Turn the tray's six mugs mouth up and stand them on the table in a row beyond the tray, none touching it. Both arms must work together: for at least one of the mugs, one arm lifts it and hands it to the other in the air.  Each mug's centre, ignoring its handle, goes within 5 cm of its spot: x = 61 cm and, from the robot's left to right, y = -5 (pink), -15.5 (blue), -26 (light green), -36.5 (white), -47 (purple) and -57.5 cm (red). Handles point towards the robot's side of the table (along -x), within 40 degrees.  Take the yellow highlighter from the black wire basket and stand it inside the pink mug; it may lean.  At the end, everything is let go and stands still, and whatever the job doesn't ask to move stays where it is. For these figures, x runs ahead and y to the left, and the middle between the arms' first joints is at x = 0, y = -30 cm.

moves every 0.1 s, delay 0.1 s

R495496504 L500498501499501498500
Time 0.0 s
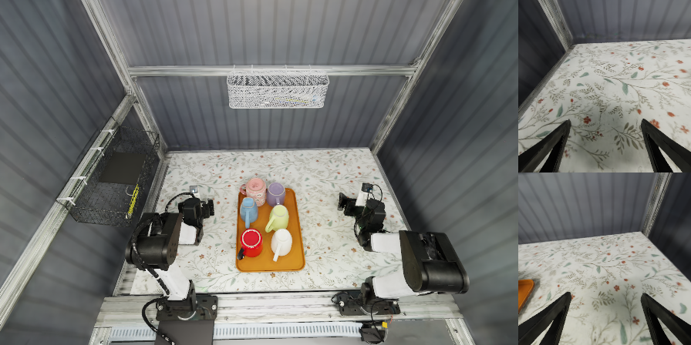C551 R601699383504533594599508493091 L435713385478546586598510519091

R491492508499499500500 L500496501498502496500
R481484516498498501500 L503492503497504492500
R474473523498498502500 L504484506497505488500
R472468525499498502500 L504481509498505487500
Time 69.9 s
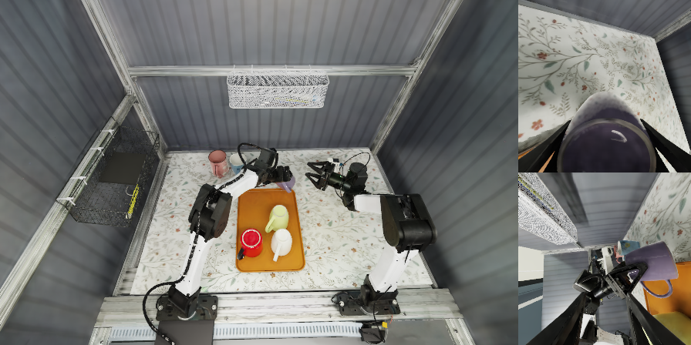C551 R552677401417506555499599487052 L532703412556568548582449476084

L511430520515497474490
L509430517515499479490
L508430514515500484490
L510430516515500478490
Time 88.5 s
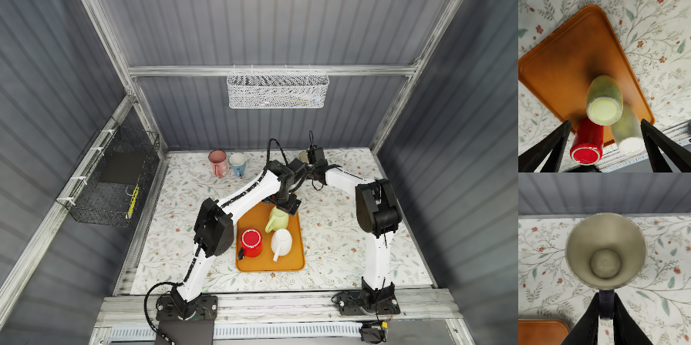C551 R562707423499574568600501500014 L525693364507599511587500452090

hold
R500502499
hold
hold
R501502499
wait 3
R500505500 L500502501
R500508501 L500505501
R500515502 L499514501
R500522503 L499523500
R500527503 L498530500
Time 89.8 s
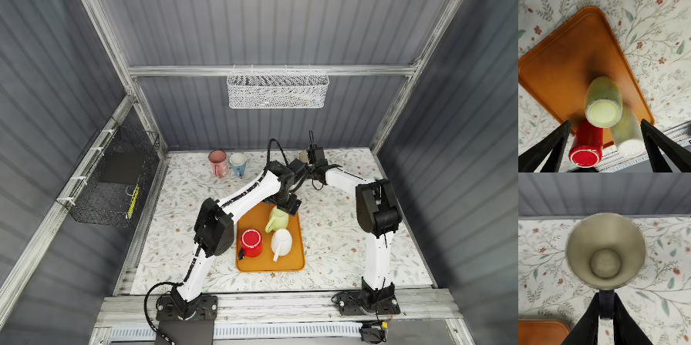C551 R562706423499573568600501500014 L525695364507599511587499452090

R501534501 L499530501
R501538499496499498490 L502528504
R502541496495499498490 L502529504502499498500
R502540493494499498490 L502528505502499498500
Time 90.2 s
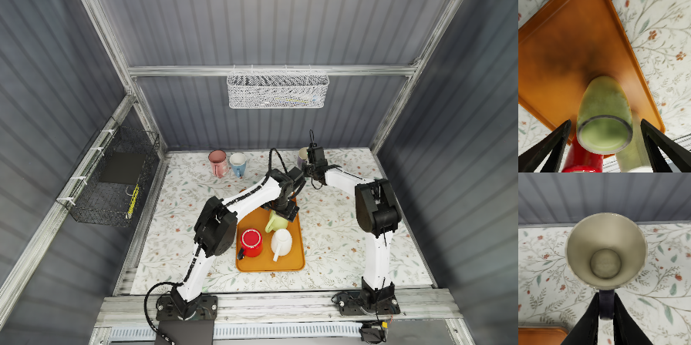C551 R561706426498570571600503500014 L525705363506599510587500452090

R502536493494499498490 L501529504
R502534493494499498490 L501523504
R502534493494499498490 L500518503
R502535493494499498530 L499512502
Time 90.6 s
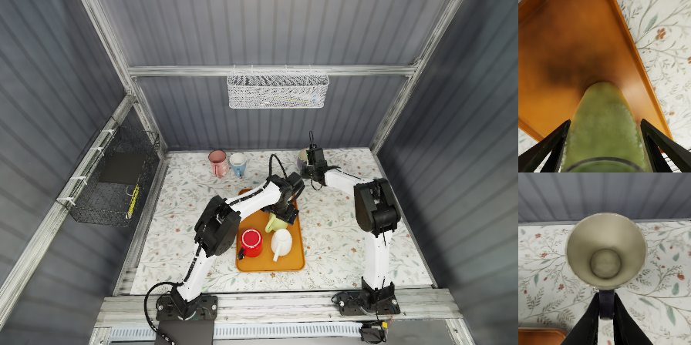C551 R561707425498570571600503500014 L525712364507599511587499451090

R501532492494499498530 L498508501
R501523490494499498522 L496508500
R503524482491499497500 L495508499
R505518473490500498500 L495508498499499501460
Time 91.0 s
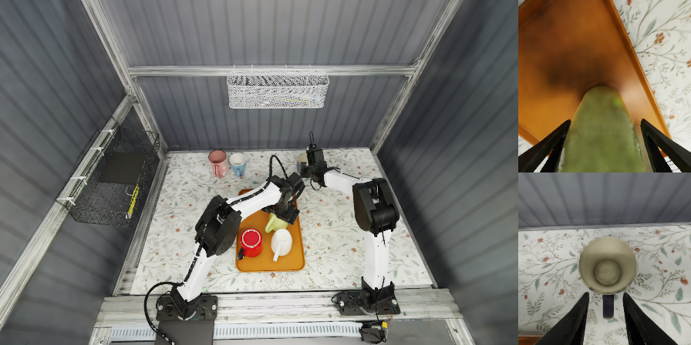C551 R561707427497567574600504500043 L526712365508599512587499451090

R506508467490500499500 L495508498499499502460
R506499463493502505500 L496506498499500501460
R504492464496504510500 L496504498499500501460
R500497463498505517508 L496496500499500501460
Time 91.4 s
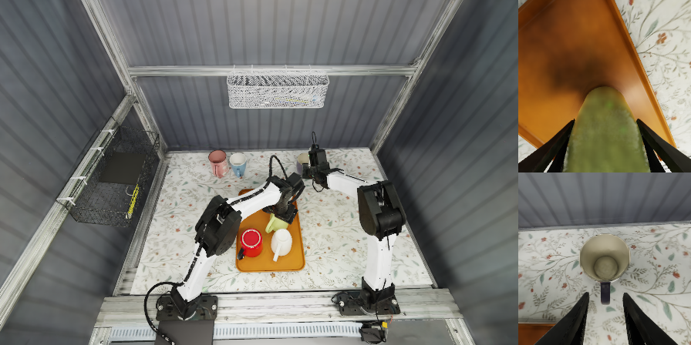C551 R563701421496566575600507498043 L526713365508599513588499452077

R497503465499505521508 L496488502
R493508466500505523500 L494474507
R490508469500504524500 L494460512500499499490
R491509477499503519500 L496459513
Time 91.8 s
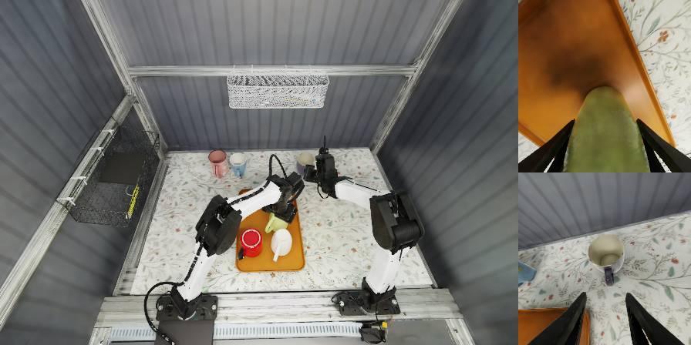C551 R562696413489559580596528493050 L525711365506599510588499452077

R487506476500502520500 L489459519501496494490
R484506473500501522500 L482462522500494491490
R486512474498500517500 L483469518500495492490
R483509474498499519500 L484470524501492487490
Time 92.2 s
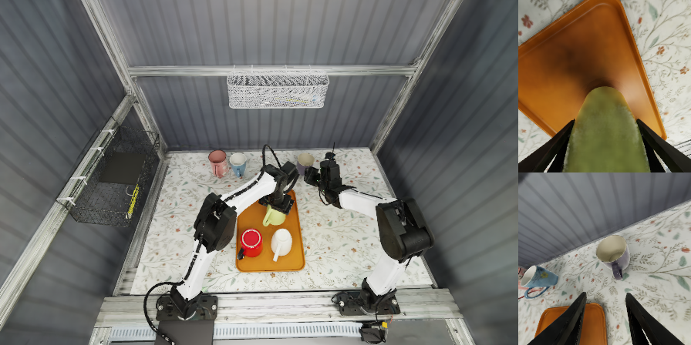C551 R560693409483551584589544492050 L521706371509599508590495457077

R482508472499499522500 L489469528503490482490
R480509465499498525500 L495467530503488477490
R478507464499498527500 L498466532505485474490
R476504466499497528500 L504461532506484472490
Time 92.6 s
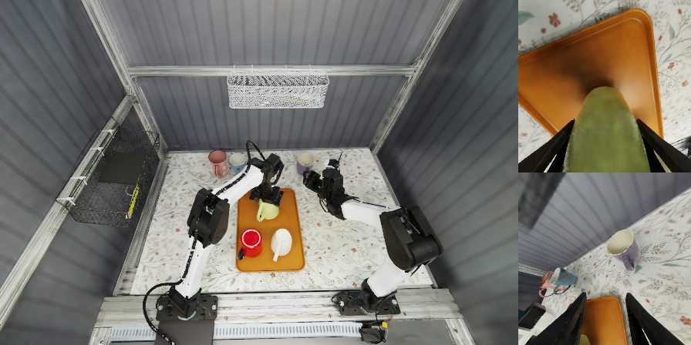C551 R557690402474541587578563494050 L513707378518598505594484470077

R476502466499497528500 L511457532507484471490
R477502466498496528500 L518452533507485469490
R477503466498495529500 L520450534507485468490
R478503467497494528500 L520448533507486468490
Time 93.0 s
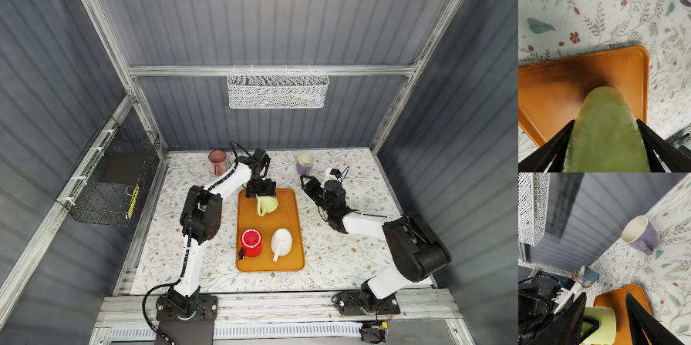C551 R550686393463527589557582499050 L512706387536593509593466487077

R478504468496493528500 L520446533506486467490
R477502469496492528500 L521443533506487467490
R477500470496491528500 L522440533506488465490
R475501473495490527500 L522438531506490465490
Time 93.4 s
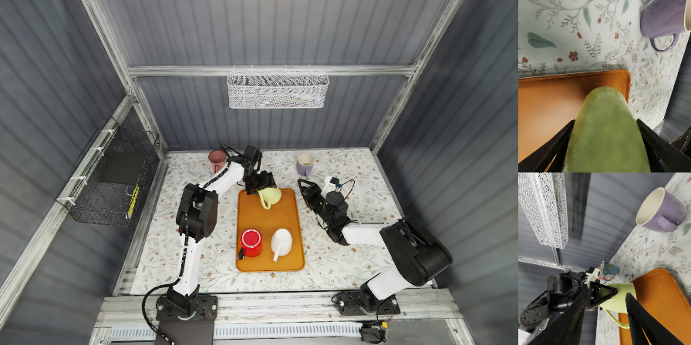C551 R543681384453510588527596504050 L514703396556582516582443506077

R474503476494489526500 L522438529505492464490
R471510483492488524500 L522435526504494464490
R470517488491488522500 L522434524504496463490
R474521492491489516500 L521435520502498463490
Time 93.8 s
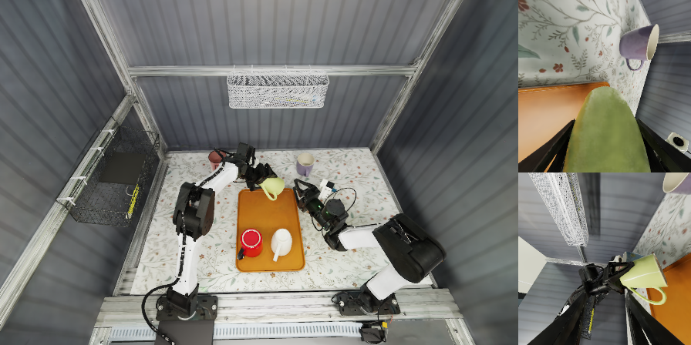C551 R536675380445494583498600506050 L517697403572566521563425519077

R478519495492491511500 L519436516501500463490
R485514498494493506500 L517437511500503464490
R488515498495495502500 L515440507500506465490
R491521497494496498500 L512445499500509467490
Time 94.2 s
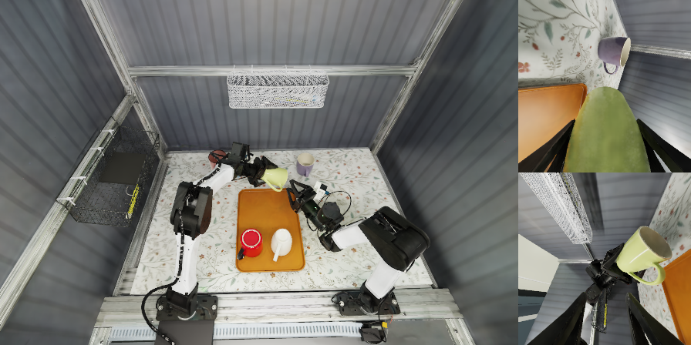C551 R532674379443488581486599505050 L519691406585548521542414528077

R491526497493496496500 L509451494501510471490
R492528498493496495500 L507456491502511475490
R492528498493496495500 L506458490504510480490
R493525498493497495500 L504460490507510483490
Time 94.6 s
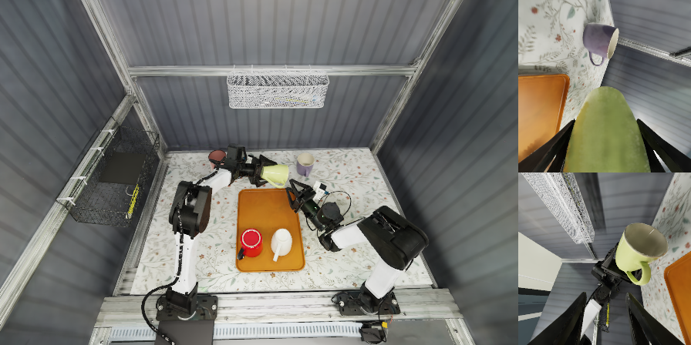C551 R532675379442487580485599504050 L520687405594530516523410536077

R495517498495498496500 L502462489508509486490
R498511498497499497500 L501464490508508487490
R500509499497499498500 L501463493510507489490
R501507500 L501462496511506491490
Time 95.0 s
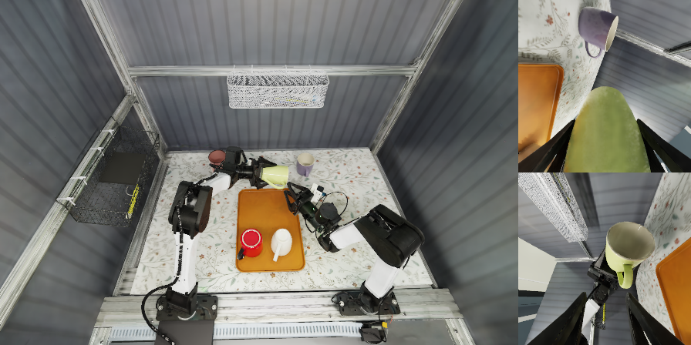C551 R530679379439492579487599500050 L520687402597522511516410540077

R501506500 L502462498512506493490
R502504500 L502464498512505494490
R502502500 L501465498511505494490
R502501500 L501465499511504494490
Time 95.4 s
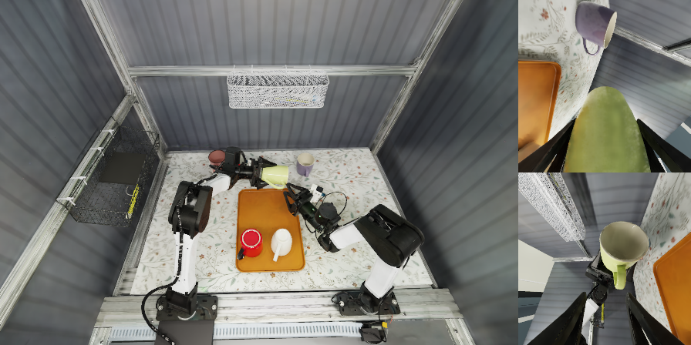C551 R530680379439493579488599499050 L520686402597520510515409539077

R502501500 L501467499511504495490
L501471500510502496490
L501474501508501497490
L501477501507500498490
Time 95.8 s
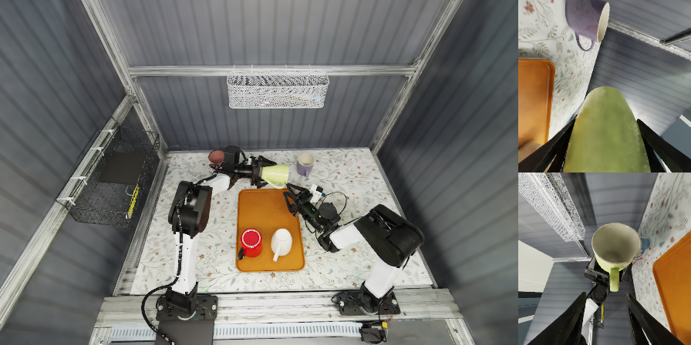C551 R530680378439494579488599498050 L521682401598516508512407534077

L501481502505500499490
L500489501
L500498501
L500506500
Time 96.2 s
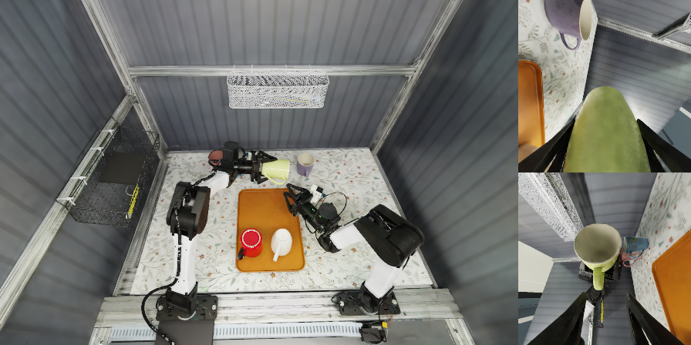C551 R530680378439494579488599498050 L521675402599513508511405528077

L500509500
L500508501
L500508500
L500508500
L500508501
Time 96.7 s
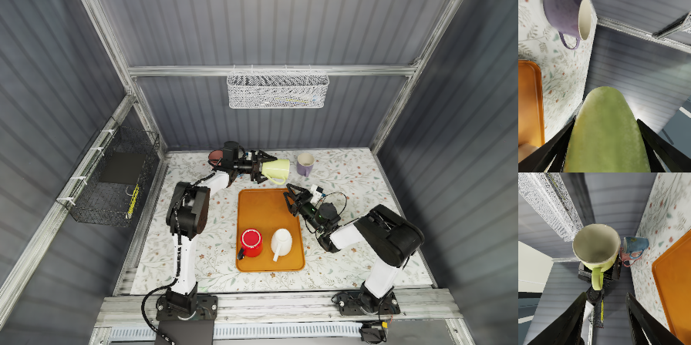C551 R530680378439494579488599498050 L521676401599514508511405528077

L500507501
L500506501
L500506501
L500505501
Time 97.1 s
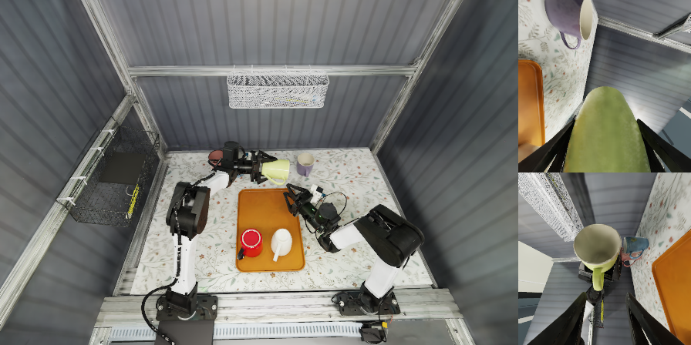C551 R530680378439494579488599498050 L521676401599514508511405529077

L500505501
R497496503501501499486 L500505501
R495493507502502498486 L500505501
R491490512502502497493 L500504501
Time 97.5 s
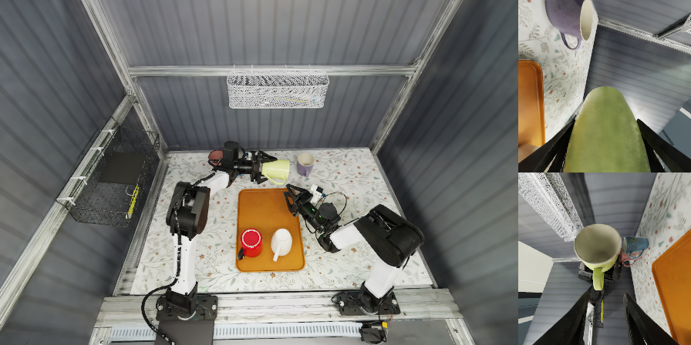C551 R530681378439494579488599498041 L521676401599514508511405529077

R488487515503502497500 L500504500
R487487515503502497500 L500504500
R489491513502502497500 L500504500
R490494512501502496500 L500504500
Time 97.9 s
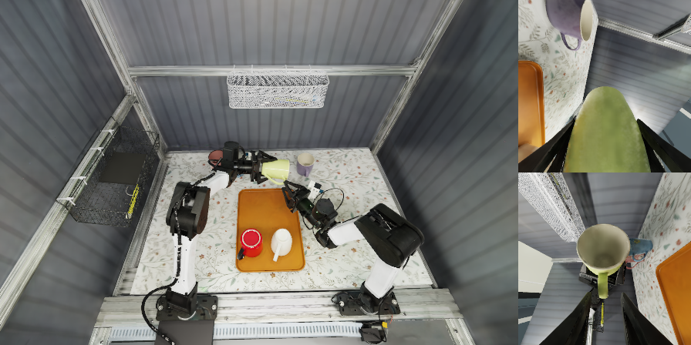C551 R527678382439494579489599500037 L521676402599514509511405529077

R491497511501502497500 L500504500
R490498511501501497500 L500504500
R490499511 L500504500
R491500511 L500504500
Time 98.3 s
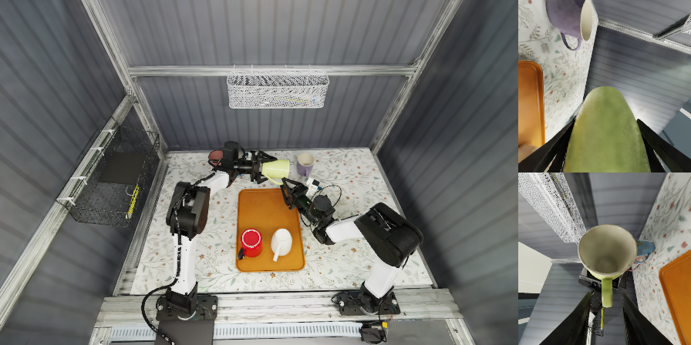C551 R525677385440494580491600500037 L521676402599514509511405529077

R492499508 L500503500
R494499505
R495499504
R495499504
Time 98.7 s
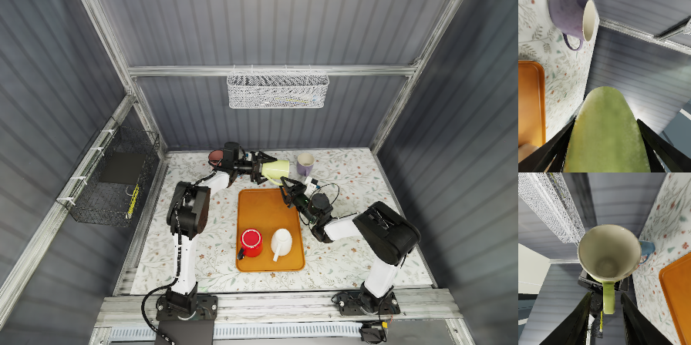C551 R525677385440495580491600500037 L521677402599515509512405530077

R495498504
R496498503
R498499502
hold
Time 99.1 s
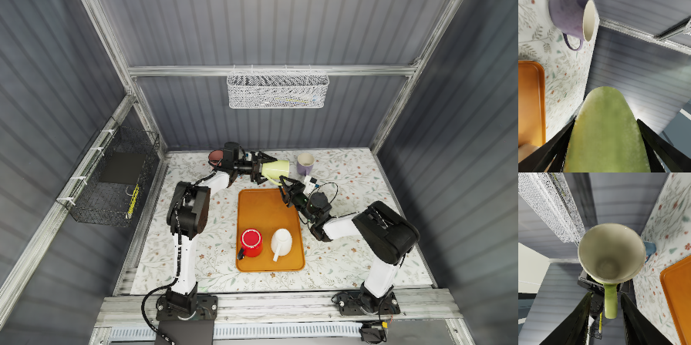C551 R524676386440495580492600501037 L521677402599515509512405530077

hold
hold
hold
hold
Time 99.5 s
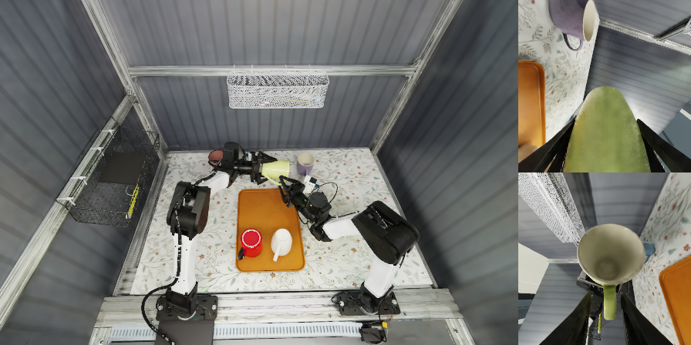C551 R524677387440495580493600501037 L521677402599515509512405530077

R500500500500500500464
R500500500500500500464
R500498500501500501486
R500495500501500502489
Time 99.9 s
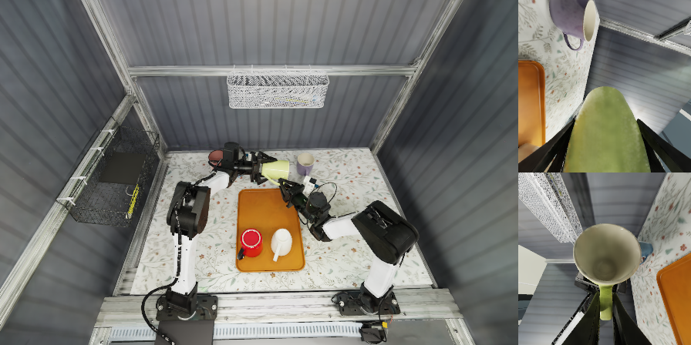C551 R523678387440497580494600500013 L521677402599515509511405530077

R500495500501500502489
R500495500501500502489
R500495500 L500499499500500500514
R500495500 L500499499500500500514
R500494500 L497500499500500500513
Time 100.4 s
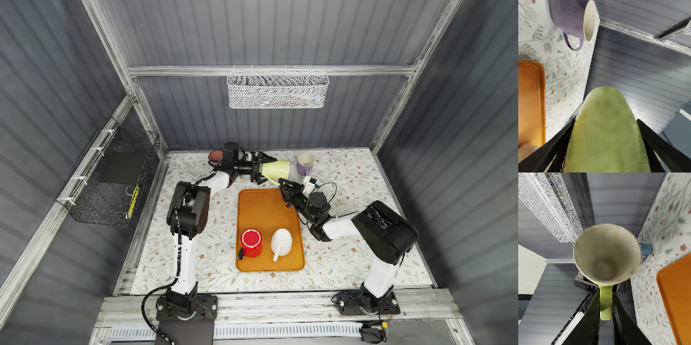C551 R523678387440497580494600499013 L521677402599515509511405530083

R501489500503500503490 L494501499
R506485500504500502490 L482500498
R510483500504500502490 L471499498
R514484505504501499490 L463498493499498504500
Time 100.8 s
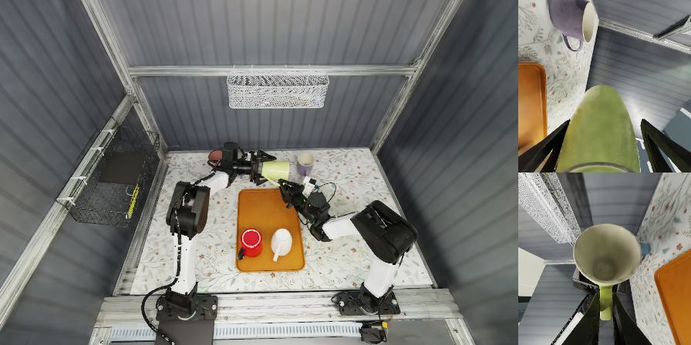C551 R523679387440499580494600498013 L518678402599514509511405528090

R516483509504502496490 L461494486501496507500
R510490518505504490490 L471491472504496513500
R501493525506505484490 L480493463506496517500
R492496531507504479490 L491501456506496523500
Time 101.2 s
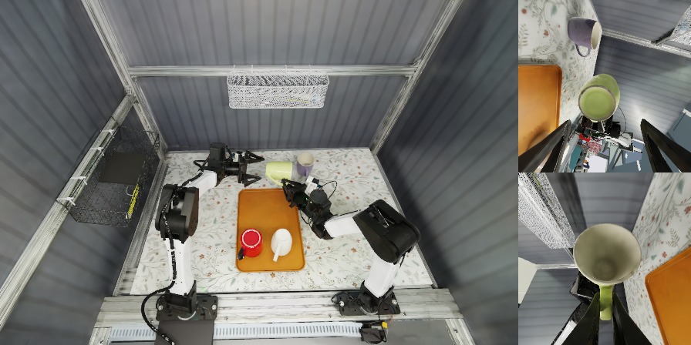C551 R527683390443506582501600494013 L507676400597520515516405525090

R491504535506505476490 L496512453504496526500
R492514534503506473490 L501520450503497529500
R493519531501506471490 L503524448502499529500
R496511521501504477490 L500522461500499523500
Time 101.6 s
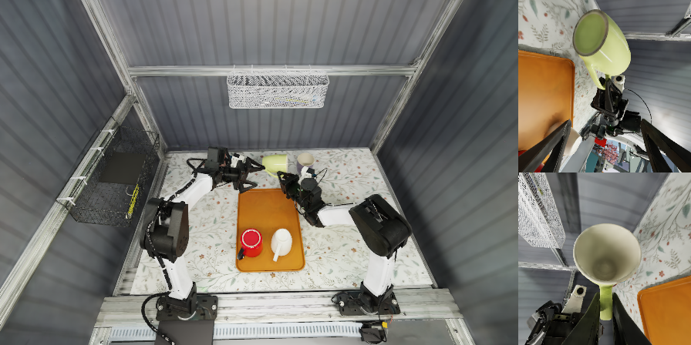C551 R523685401449515585522597496013 L506675386590539520536408516090

R494505519502503478490 L497521462501500523500
R493501520503502477490 L495522460502500525500
R493497518503501481490 L494520466500500521500
R494497517503501479490 L495517461502501522500
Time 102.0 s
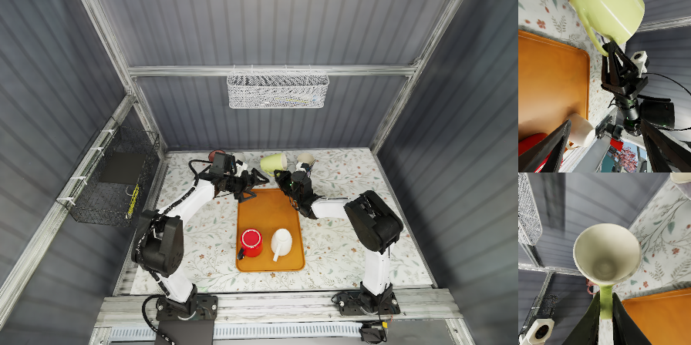C551 R521690408456528585545589494013 L508679373579557521556418509090

R494498517501501476490 L492519460503502524500
R495496515502501481490 L490519467501501520500
R495495514501500479490 L490518464503502521500
R496496514501500477490 L486519463504502523500
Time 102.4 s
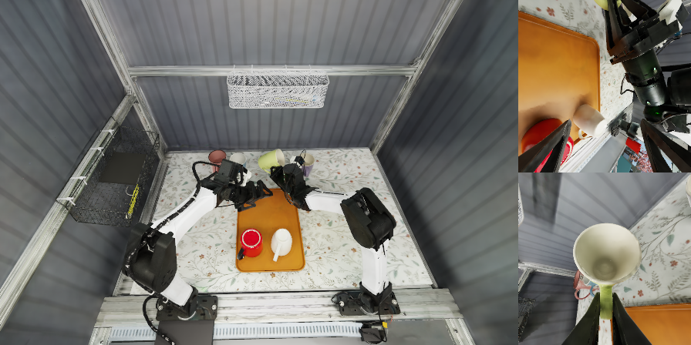C551 R518691412461536585559580493013 L508680365571567522568427502090

R494494516500500473490 L483523458506503527500
R493494515500499471490 L483520456508505528500
R494495512499498470490 L478521460509504529500
R496498510498498469490 L474523464510504529500
